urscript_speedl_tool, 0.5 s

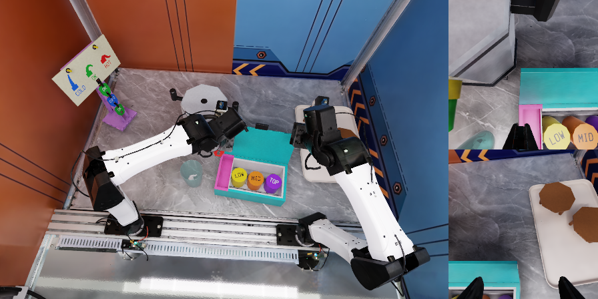R 269 636 396, 12 71 70, 98 0 -18, 67. L 2 701 409, 15 83 53, 98 -6 -19, 7. Camera 913, 2 89 46, 100 -2 0

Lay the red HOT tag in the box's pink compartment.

speedl(in_tool([0.000, 0.000, 0.000, 0.00, 0.00, 0.00]), a=5) # right
rq_move(66) # right
speedl(in_tool([-0.104, 0.046, 0.037, 0.02, -0.08, 0.05]), a=5) # left
rq_move(250) # left
